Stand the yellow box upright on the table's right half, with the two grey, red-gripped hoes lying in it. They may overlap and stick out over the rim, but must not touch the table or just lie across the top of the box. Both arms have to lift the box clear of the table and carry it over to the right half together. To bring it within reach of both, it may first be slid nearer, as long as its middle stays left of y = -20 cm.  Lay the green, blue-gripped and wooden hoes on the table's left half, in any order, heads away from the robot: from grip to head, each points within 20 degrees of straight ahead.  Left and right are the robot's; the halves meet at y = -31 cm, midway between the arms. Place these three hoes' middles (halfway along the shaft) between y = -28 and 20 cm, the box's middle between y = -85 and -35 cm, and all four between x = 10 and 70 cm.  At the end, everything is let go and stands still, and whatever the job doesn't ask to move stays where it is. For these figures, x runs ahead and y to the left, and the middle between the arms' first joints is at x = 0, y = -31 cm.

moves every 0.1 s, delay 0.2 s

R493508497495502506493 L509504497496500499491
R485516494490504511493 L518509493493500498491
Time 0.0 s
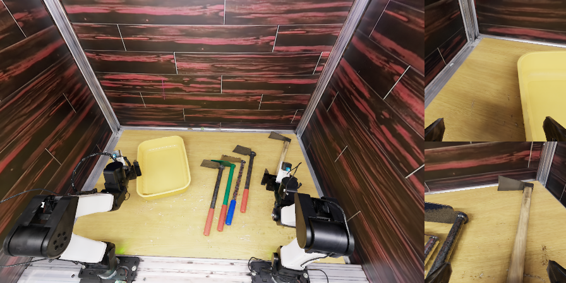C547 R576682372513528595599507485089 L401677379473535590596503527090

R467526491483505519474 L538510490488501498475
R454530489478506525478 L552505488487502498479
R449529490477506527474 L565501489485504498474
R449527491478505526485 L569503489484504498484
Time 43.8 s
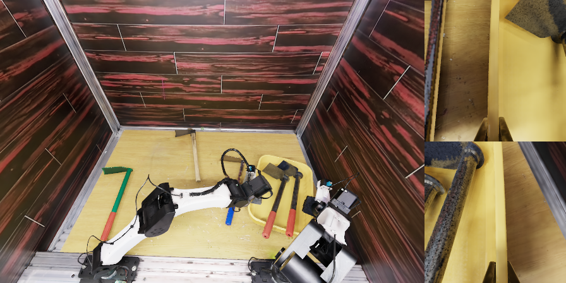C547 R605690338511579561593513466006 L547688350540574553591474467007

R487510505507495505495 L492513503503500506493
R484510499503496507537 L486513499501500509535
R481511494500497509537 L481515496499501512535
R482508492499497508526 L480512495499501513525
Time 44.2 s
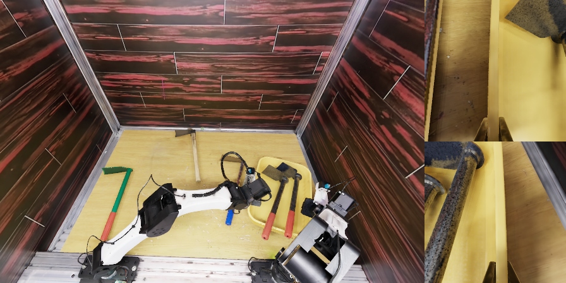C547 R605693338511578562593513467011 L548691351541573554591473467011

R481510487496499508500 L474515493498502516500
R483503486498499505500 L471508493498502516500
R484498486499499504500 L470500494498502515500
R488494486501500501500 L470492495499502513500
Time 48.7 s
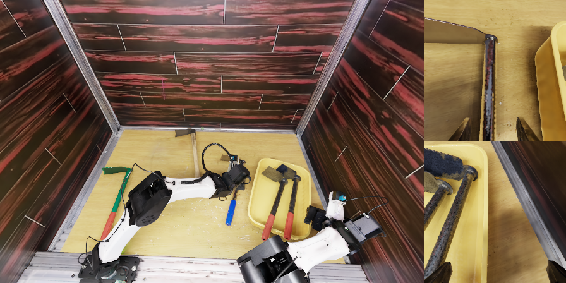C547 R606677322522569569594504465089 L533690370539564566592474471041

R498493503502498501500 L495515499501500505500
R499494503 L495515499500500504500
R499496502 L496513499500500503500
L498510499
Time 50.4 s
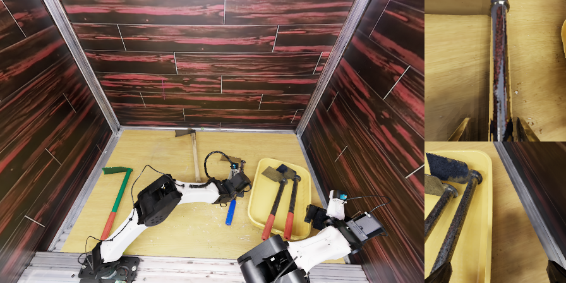C547 R606675323520567571594506467089 L533703369534568565594482470041

L504501500
L504501500
L503501499
L503501500
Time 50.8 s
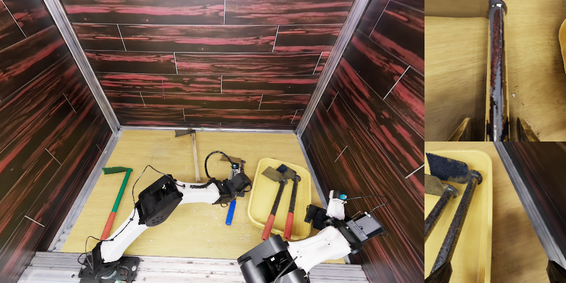C547 R606675323520567571594506467089 L533703369534567566594482470041

L503501499
L502501499
L501501498498501501460
L500501498498501501460
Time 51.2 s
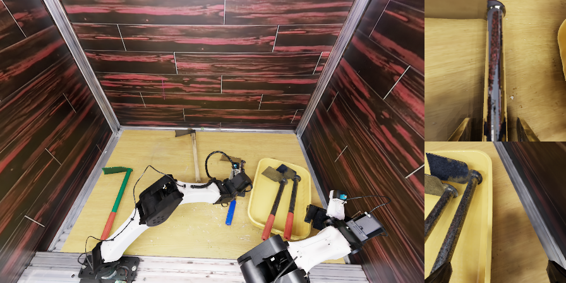C547 R606675323520567571594506467089 L534703370534567566594481470041

L500499498499501500480
L499499498499501500480
L499498498499501500480
L498496498
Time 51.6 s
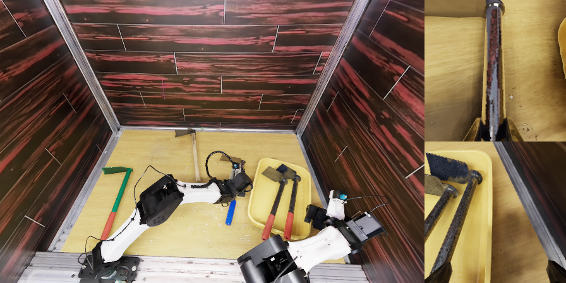C547 R606675323520567571594506467089 L534704370534567566594482470020

L496489498498500501490
L494482497
L494468497
L494455497499500502490
L497450499500500500490
L502446503502500496490
L504449505504499494490
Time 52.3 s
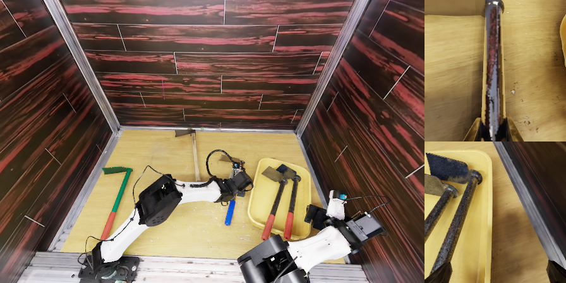C547 R606675323520567571594506467089 L533703368532571563594485469020

L506451507506499492490
L506452508507498491490
L506452508507498491490
L506452508507498491490
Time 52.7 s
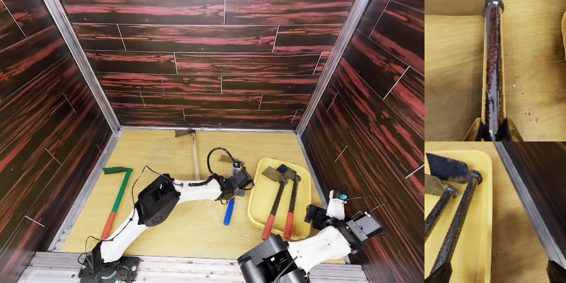C547 R606675323520567571594506467089 L532701367530574560594487469020

L506452509507498491490
L507454509507498491490
L507460509507499492490
L506471508506499494490
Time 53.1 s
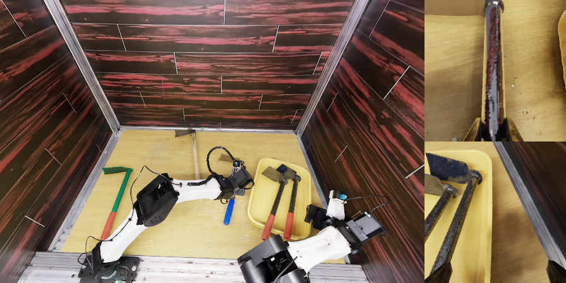C547 R606675323520567571594506467089 L532698367531574560594486469020

L504484507504499496490
L502495505503499498490
L500500504
L500501503
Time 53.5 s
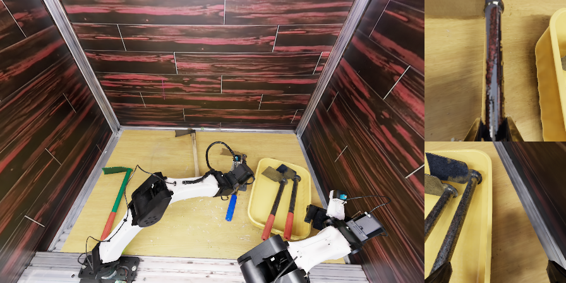C547 R606675323520567571594506467089 L534689368535569563593481469020

L499503502
L499503501
L499504500
L499505500
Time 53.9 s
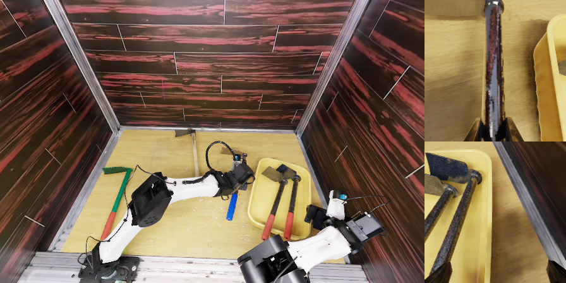C547 R606675323520567571594506467089 L534689369536567565593480469020

L499505500
L499505499
L499505499
L499504499
L499504499
L499504499
L499504499
L499504499
L492493501501499499490
L485482503502497496490
L462483501502495496490
L444477503502493496490
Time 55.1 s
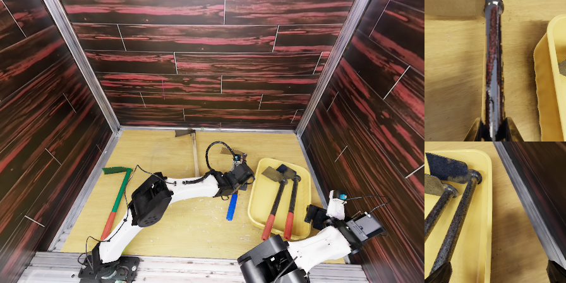C547 R606675323520567571594506467089 L534690369535568565593481469020

L428472506503491495490
L424470508504490494490
L423473506504491494490
L425477502504492496490
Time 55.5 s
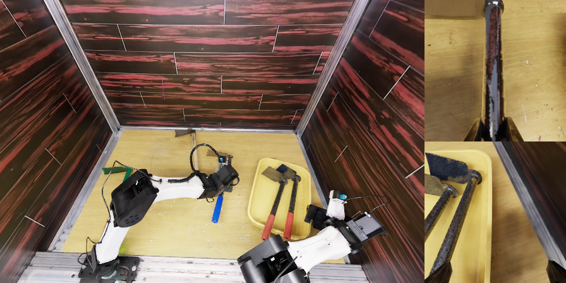C547 R606675323521567571594506467089 L514689368530569566595483475020

L427482501504494496490
L429486501503495496490
L432502501502495496490
L437516501502496496490
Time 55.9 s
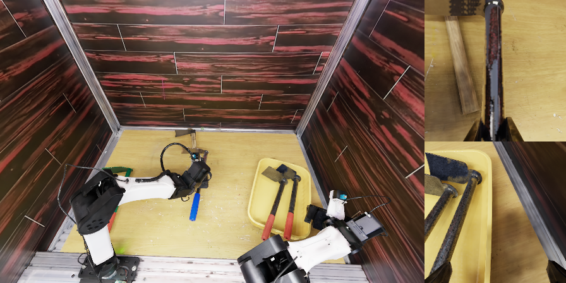C547 R606675323521567571594506467089 L486685369523567571597482486020

L454533500501497496490
L470542498500499496490
L491533501501501495490
L503526503501502495490
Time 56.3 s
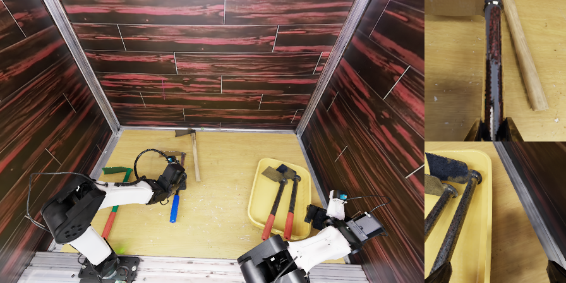C547 R606675323521567571594506467089 L463692369514567573599483496020

L507519503501503496490
L505515502500502496490
L502515499499502498490
L500517497497501499490
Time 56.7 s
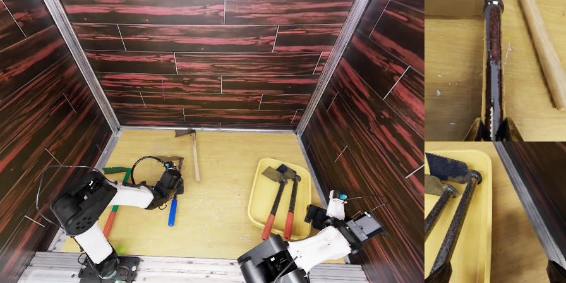C547 R606675323521567571594506467089 L461699369515566573598482496020

L499516496496502500490
L500514496496502500490
L500511497497502499490
L501511496497502499490
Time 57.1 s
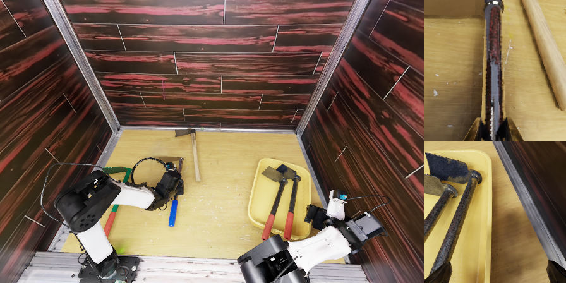C547 R606675323521567571594506467089 L461701369515566573598482496020

L501511496497502499490
L501511496497502499490
L500510497497501500490
L500506498
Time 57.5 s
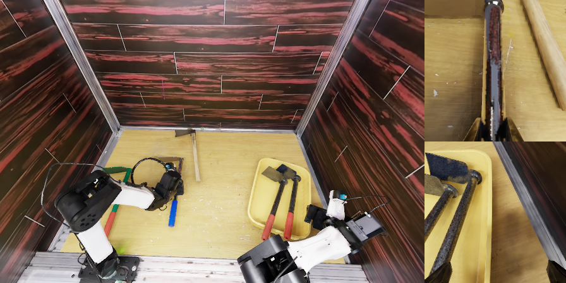C547 R606675323521567571594506467089 L460702369516566573598482495020

L501502499
hold
hold
L500497500500500499521
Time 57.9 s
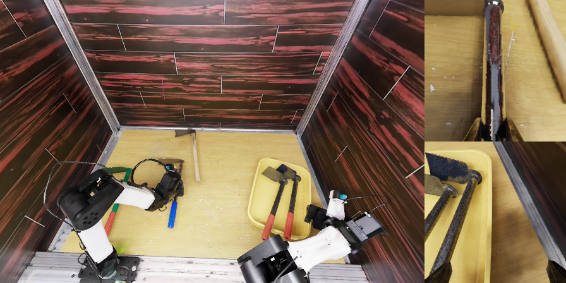C547 R606675323521567571594506467089 L460704369516568572598482495020

L501493501501500499521
L500484501502500498519
L497478499503500497500
L495473496503499497500
L492475493502499498500
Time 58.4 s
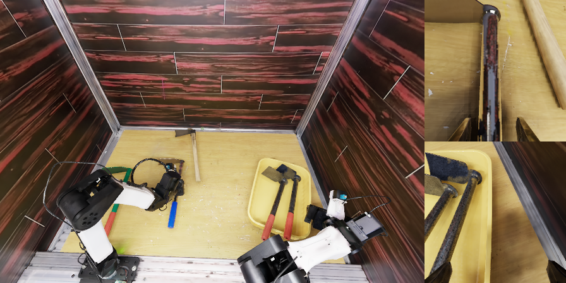C547 R606675323521567571594506467089 L461701370518565574598479494040

L490481484499498500507
L487486477496498502507
L486484465493497504526
L485480456492496505523
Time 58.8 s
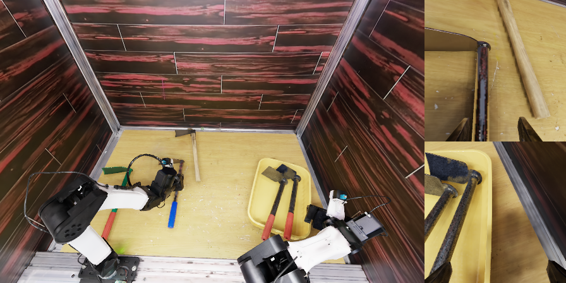C547 R606675323521567571594506467089 L461690370521558579596474493045

L489476452492497505530
L488477454492498505518
L490488465492498506512
L493495476493499506500
